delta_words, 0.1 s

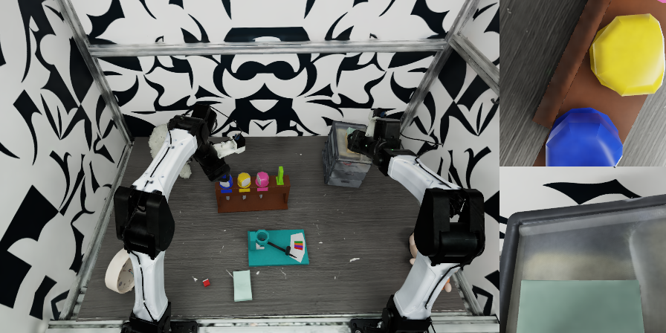R 365 694 680, -7 54 84, 96 27 -10, 50. L -89 703 546, 31 94 16, 48 0 -88, 59. Camera 889, 0 78 63, 100 0 0

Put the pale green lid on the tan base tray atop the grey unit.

R left 1 away 2 tipnear 2 cw 1 tipright 4 close 2 L right 0 tipaway 0 open 1
